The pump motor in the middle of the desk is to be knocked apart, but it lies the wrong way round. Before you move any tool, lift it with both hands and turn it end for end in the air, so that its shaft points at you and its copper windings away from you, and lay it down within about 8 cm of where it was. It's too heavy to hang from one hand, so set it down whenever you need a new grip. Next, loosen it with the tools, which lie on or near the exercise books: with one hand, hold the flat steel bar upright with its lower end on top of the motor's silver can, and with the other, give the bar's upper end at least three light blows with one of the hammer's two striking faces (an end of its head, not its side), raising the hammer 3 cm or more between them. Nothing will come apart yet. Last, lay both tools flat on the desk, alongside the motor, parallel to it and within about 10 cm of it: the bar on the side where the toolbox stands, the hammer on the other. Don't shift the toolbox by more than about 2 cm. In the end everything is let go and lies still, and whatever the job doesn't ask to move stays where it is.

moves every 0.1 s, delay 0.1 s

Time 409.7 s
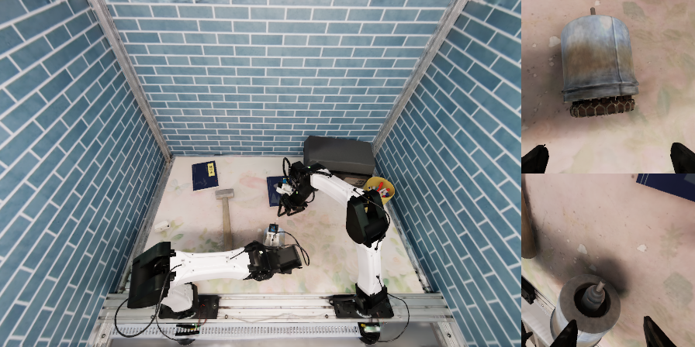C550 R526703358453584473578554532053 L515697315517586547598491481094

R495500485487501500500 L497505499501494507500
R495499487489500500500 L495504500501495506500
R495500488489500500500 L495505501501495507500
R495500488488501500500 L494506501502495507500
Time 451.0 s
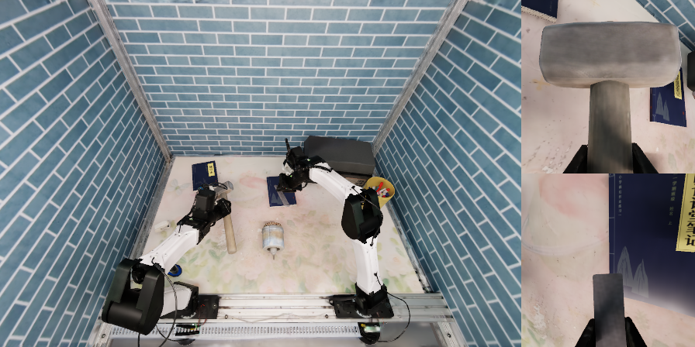C550 R524697387455588515589544507024 L469692366532563571579441516029

R495480463482507509490 L531467479502513477490
R495478461481507509490 L534461476502515476490
R494476459481508510490 L536457476503517475490
R494477460482507509490 L535459476502517477490
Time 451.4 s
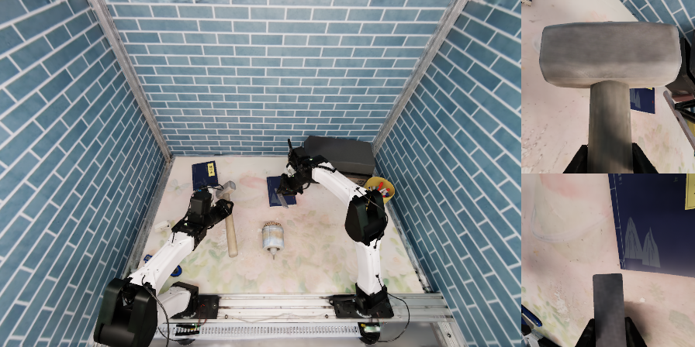C550 R524694380450586506586550492024 L473685360544556570569429513029

R493475457481507509490 L537456473502519476490
R490475457481507509490 L538454471502520476490
R491478457481506508490 L537456472501521478490
R491478456480506508490 L538451470502522477490
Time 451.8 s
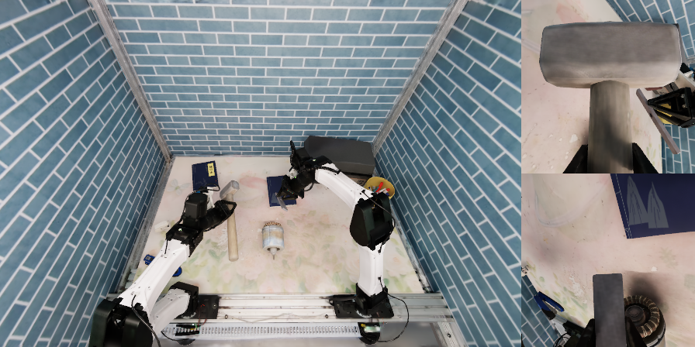C550 R523690371445584499582553477024 L477676354556549567558419510029

R492478456479507508490 L540447468502524477490
R493480458480506507490 L539446469502524478490
R493480456478506507490 L540440467503526477490
R492479456477506507490 L540434466504527477490
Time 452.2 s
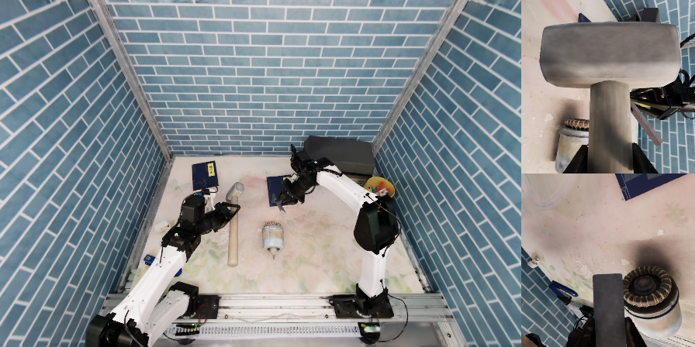C550 R521686363441580491577552462024 L483671348568543559548412508029

R494483463481504506490 L534441473505524481490
R495484467484503506490 L531444474506523482490
R495484465482505506490 L531442471505525482490
R494483459478506506490 L533438465504528480490
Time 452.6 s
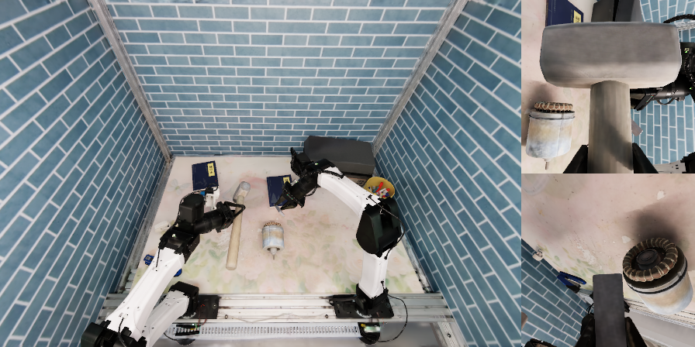C550 R520685357438577484572548450024 L487664344577536552538408506029

R494483465482504505490 L530442468505526482490
R494484470485503505490 L527445470506525484490
R495486469482504505490 L527443467506527483490
R495487463476506505490 L530438463505531481490
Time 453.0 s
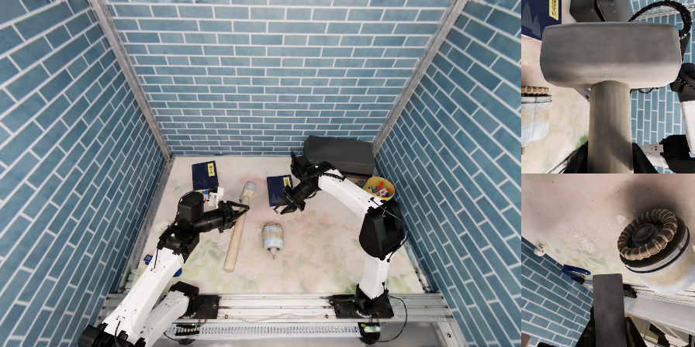C550 R519683352436573478568542441024 L491657339585529543530405506029

R495487467480505505490 L527442466506529483490
R495487467478505505490 L527440464506532483490
R495487468478506505490 L525443465505532483490
R495488471479505505490 L523450467504530485490
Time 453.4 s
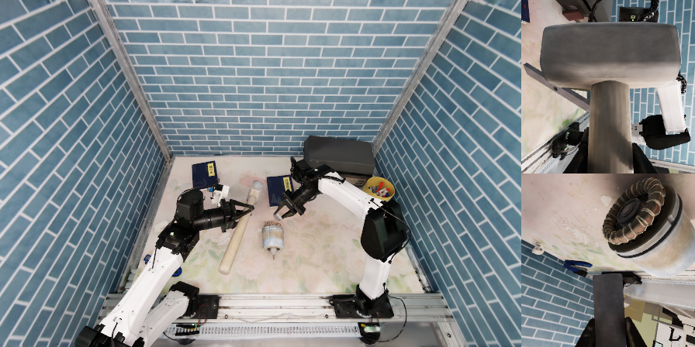C550 R518683346433568472563532430024 L496648334593520530520402503029

R495490472479505504490 L521454467503531486490
R495490476480505505490 L518457468503530488490
R496491477480505505490 L515460470503529489490
R496491479483504505490 L512463471504527490490
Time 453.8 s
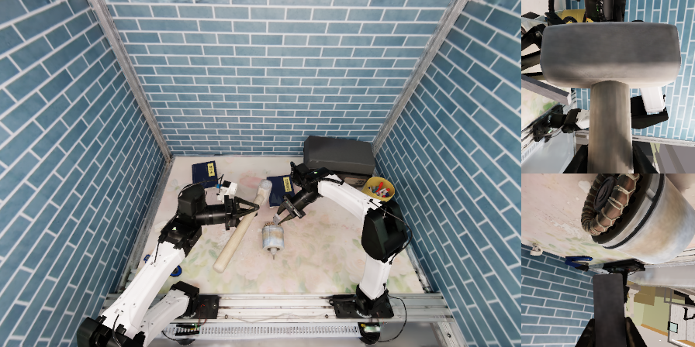C550 R517684342431564466558521421024 L501642331598512516512401504029

R496492481483505505490 L510467471504527491490
R496493483483505505490 L509470472503528492490
R497494483481506504490 L509472473502528492490
R497493485484505505490 L507475475502526493490
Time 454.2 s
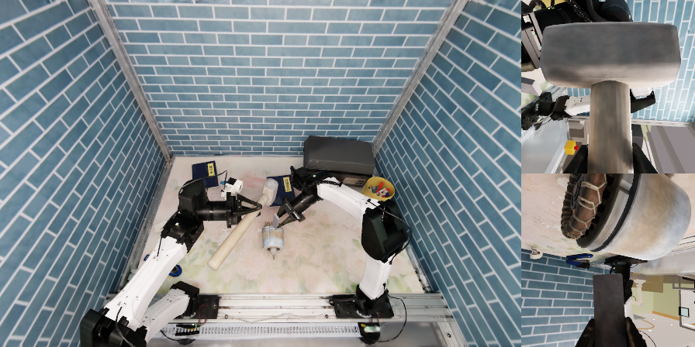C550 R517686340429559463553512416024 L503637329600507504506400503029

R497494486484504505490 L505478476502525494490
R498494487485504504490 L503481477502524496490
R498492488488502504490 L502483480502520497490
R498493488489501504490 L501486482501517498490
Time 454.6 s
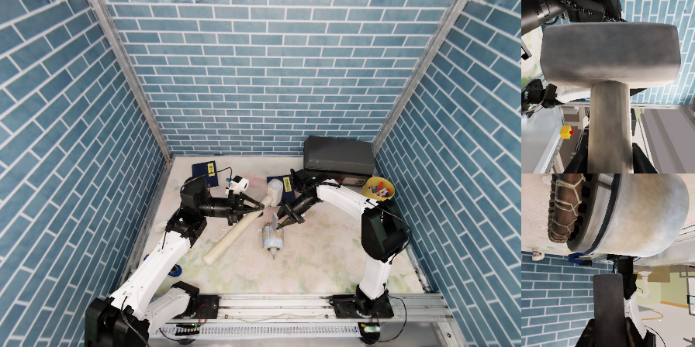C550 R516687339427556462550506413024 L504635327600503492503400502029

R499493489491500504490 L500489484501514498490
R499493489491500504490 L500491485500513499490
R499494489492500504490 L500492487500512499490
R499494489492500504490 L500494488499510500490
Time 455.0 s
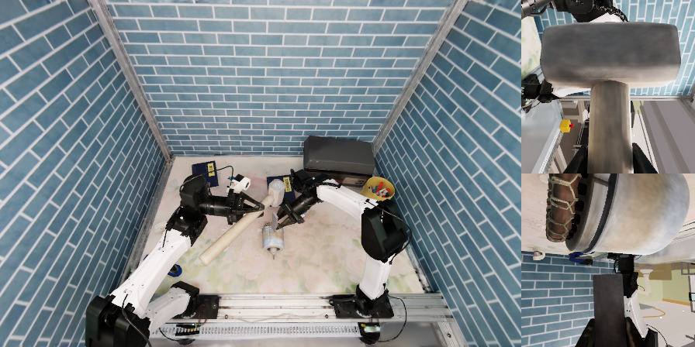C550 R516686339426555461549506413024 L504632325599501487501400501029

R500495490493500503490 L500497490499508500490
R500495493495500502490 L500499492499506500490
R500496495496500501490 L500502495498504501490
R501497496 L500503499
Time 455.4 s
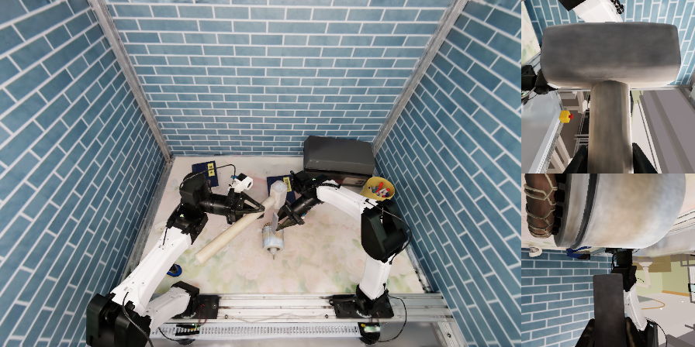C550 R516685337424551459549502413024 L504631322598501480500400500029

R501498498 L500503501
L500503502
L500503502
L500502502
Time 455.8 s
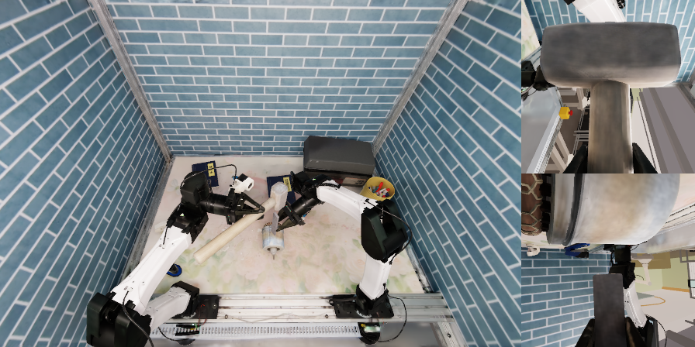C550 R516685336424550458549501413024 L504631322598501479501400501029

L500502502
hold
hold
hold
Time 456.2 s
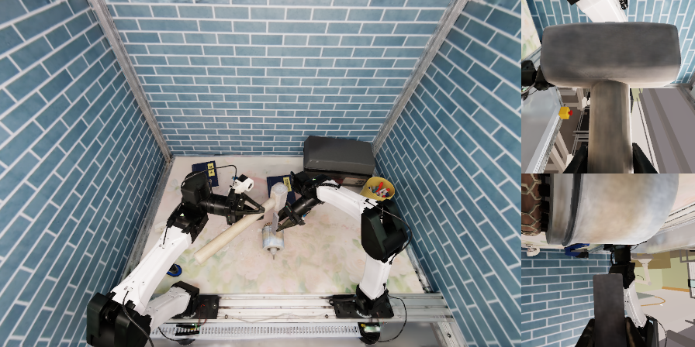C550 R516685336424550458549500413024 L504632322598501480501400501029

hold
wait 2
R500507500 L500502499
R500512500 L500505499
R501516500 L500507499
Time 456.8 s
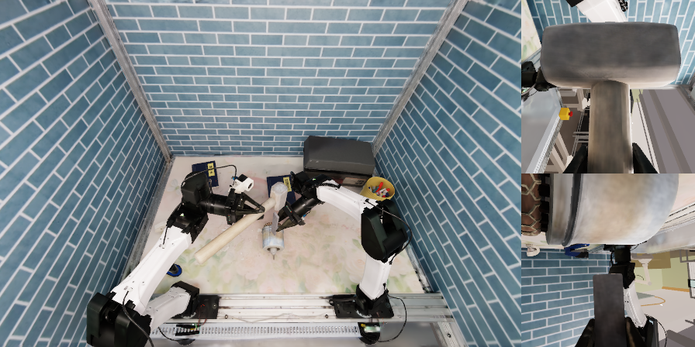C550 R516686336425550457549500413024 L504632322598501480502400501029

R500515501 L500508499
R499514503 L500509499
R499514503 L500511499
R499515503 L500513499
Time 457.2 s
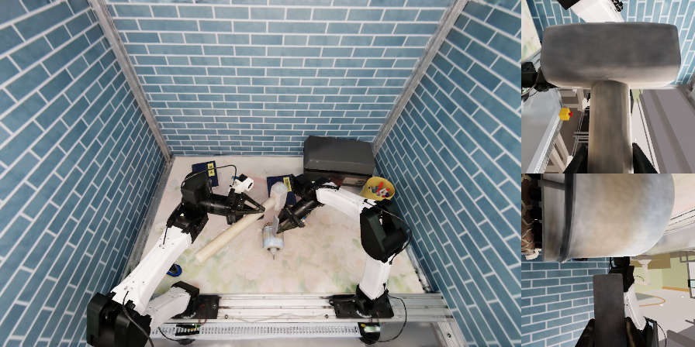C550 R516688336424550458549501413024 L504632323598501480501400501029

R499517502 L500514499
R499518503 L500513499500501500490
R499516503 L500511499
R499514503 L500509498
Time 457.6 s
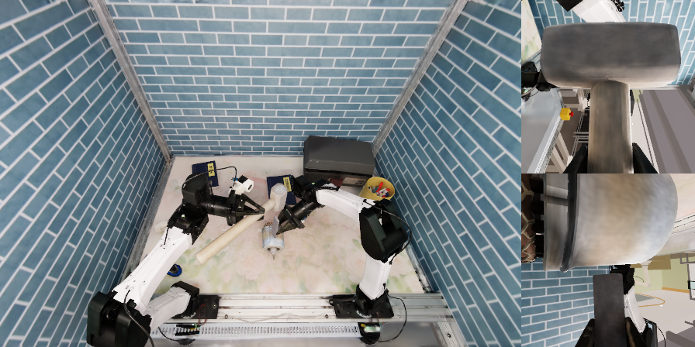C550 R516690336424550458549502413024 L504633323598501480501400501029

R499513502 L500509498
R499513502 L500510498
R500511501 L500510498
R500507501 L500508498
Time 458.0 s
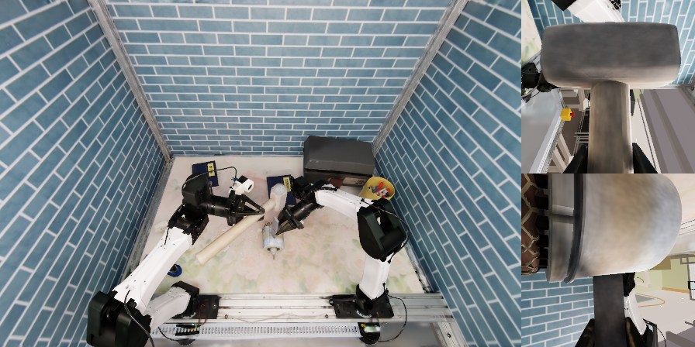C550 R516691336424549458549501413024 L504635323598501480501400501029

R501507501 L500503498
R501507500
R501506500
R501506500
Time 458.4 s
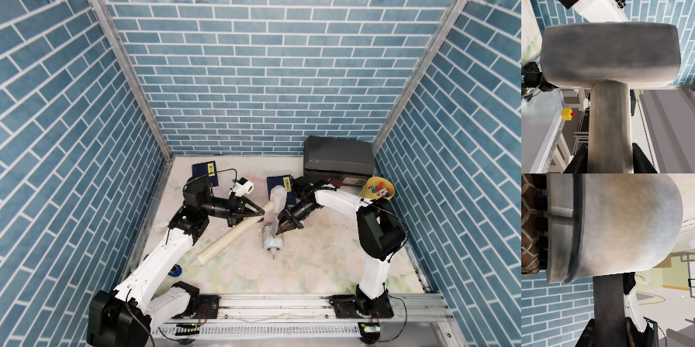C550 R516691336423548458549501413024 L504636323598501480501400501029

R502506501
R502506501
R502506501
R502506501
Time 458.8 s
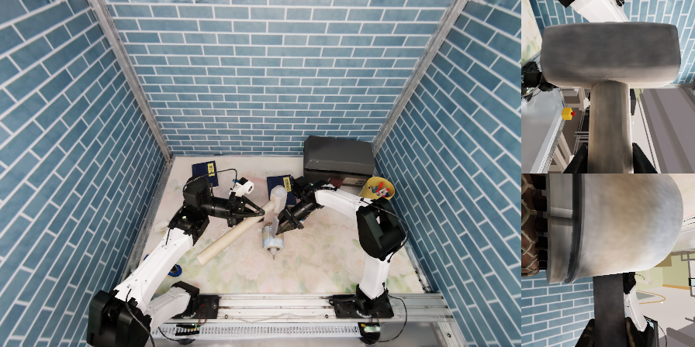C550 R516691336423548458549501413024 L504636322598501480501400501029

R502506501
R501505500
R501505500
R501505500
R501505500
R501505500
R501505500
R501505500
R501505500
R501505500
R501505500 L500513501
R501505500 L501526502499499500490
R501505500 L501536502
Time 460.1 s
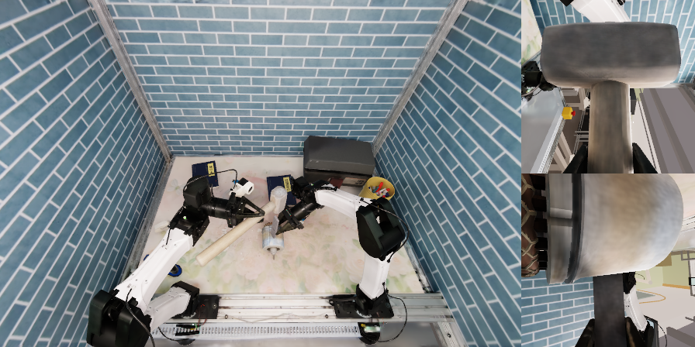C550 R516691336423548458549501413024 L504639322598501479502400501029

R501505500 L501537502
R501505500 L501535503
R501505501 L501536504503499498490
R501505500 L501538504504498498490
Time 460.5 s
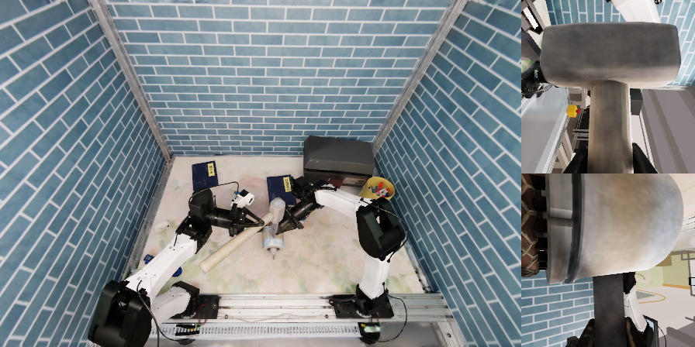C550 R516691336423548458549501413024 L504653321598502479503400505029

R501505500 L501526504504498498490
R501505500 L502521506496498501490
R501505500 L502517508491497503490
R501505500 L502492508488496503490
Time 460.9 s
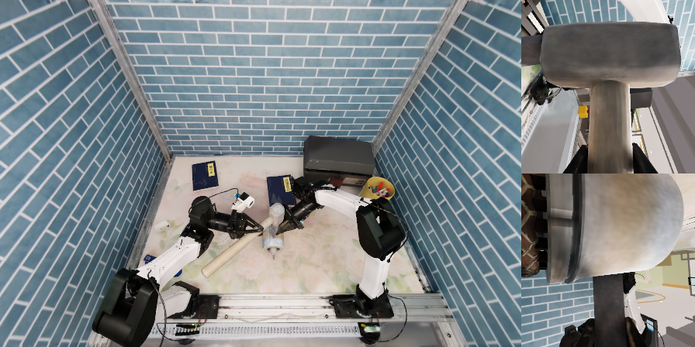C550 R516692336423547458549501413024 L504656320597500476497400491029

R501505500501500497490 L502469508487496504490
R501505500 L502446508488496504490
R501505501501500497490 L502428507492496502490
R501505501 L501459505497496501490
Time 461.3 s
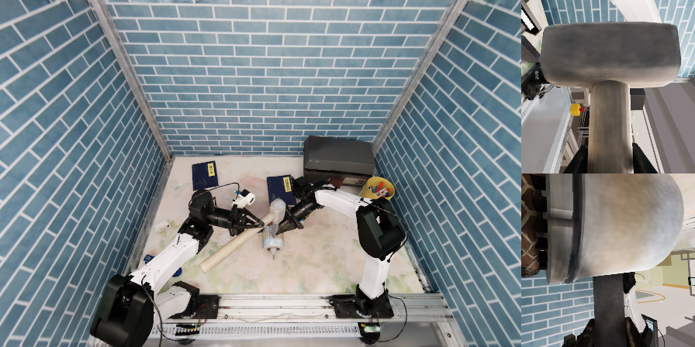C550 R516692336423547458549501413024 L504644321597500477500400498029

R501505501 L500500503496496501490
R501505500 L501538505492496503490
R501505500 L502540507491496503490
R501505500501500497490 L502537509495496502490
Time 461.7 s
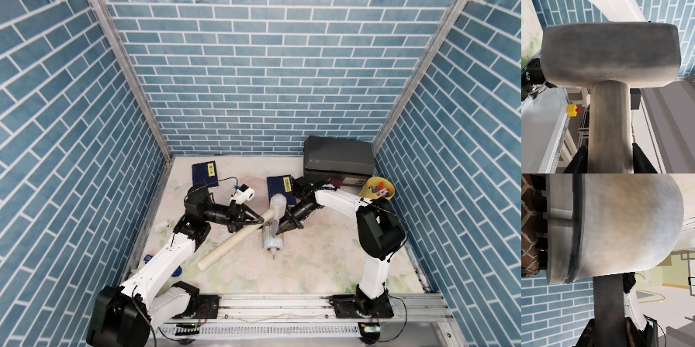C550 R516692336423547458549501413024 L504648320597501477502400503029

R501505500501500497490 L502533509501496499490
R501505501 L501537508504496498490
R501505501 L501529507504497499490
R501505500 L501521508497497501490
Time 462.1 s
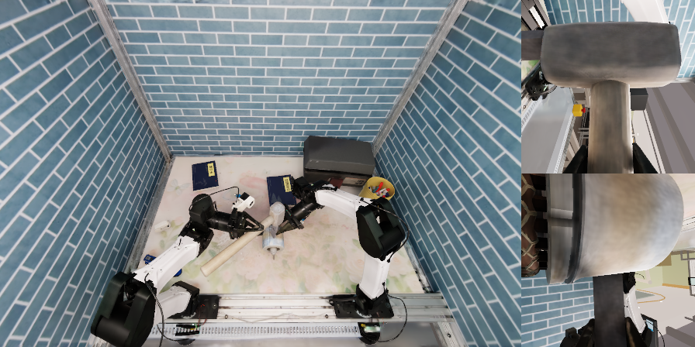C550 R516692336423547458549501413024 L504655320597500476498400494029

R501505501501500497490 L502517509491496503490
R501505501501500497490 L502493509489495503490
R501505501501500497490 L502469509489495503490
R501505500501500497490 L502446509489495503490
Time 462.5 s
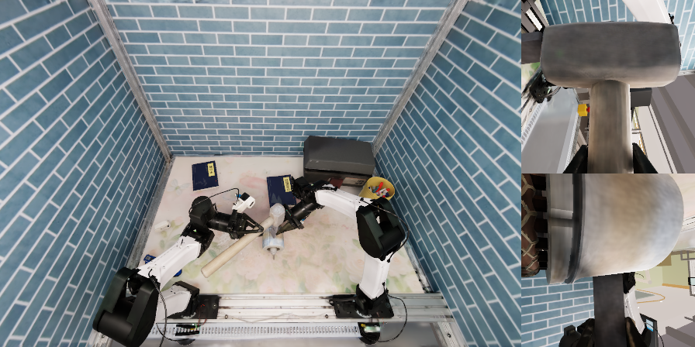C550 R516692336423547458549501413024 L504655320597500476499400496029

R501505500501500497490 L501427509493495502490
R501505501501500497490 L501458507497495501490
R501505501501500497490 L500499505496495501490
R501505500501500497490 L500539506492495503490
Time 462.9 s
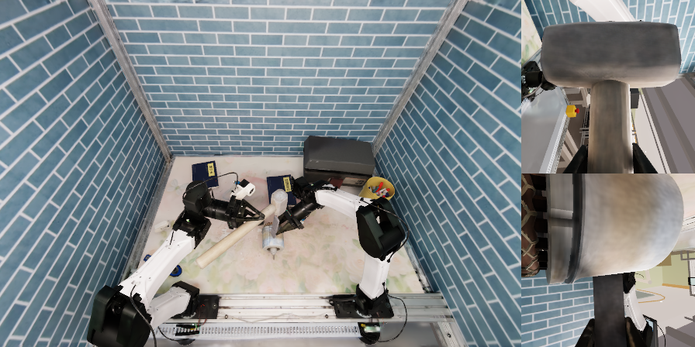C550 R516692336423547458549501413024 L504638320597499476498400493029

R501505500501500497490 L502541509490495503490
R501505501501500497490 L502538511495495502490
R501505500501500497490 L502532511501495500490
R501505500501500497490 L502536509504496499490
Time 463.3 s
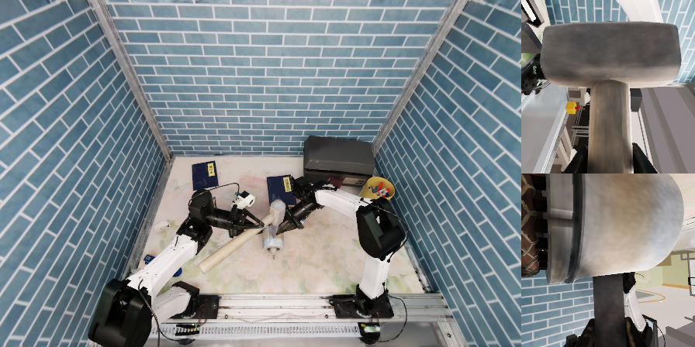C550 R516692336423547458549501413024 L504653320597501478502400505029

R501505500501500497490 L501529507504497499490
R501505500501500497490 L501522508499497500490
R501505500501500497490 L502518509493496502490
R501505500501500497490 L502493510489495503490
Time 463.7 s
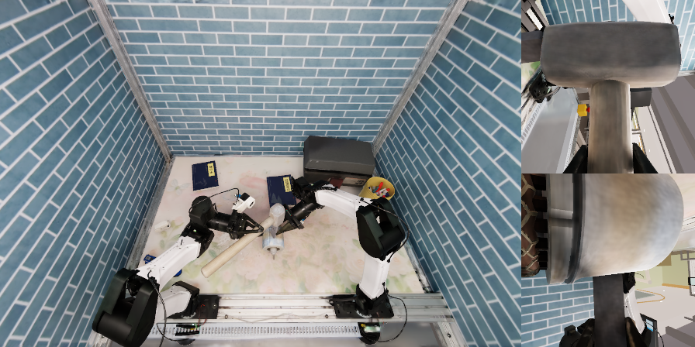C550 R516692336423547458549501413024 L504656320597499475497400491029

R501505500501500497490 L502468510488494504490
R501505500501500497490 L502445510488494504490
R501505500501500497490 L501427509492495502490
R501505501501500497490 L501460507496495501490
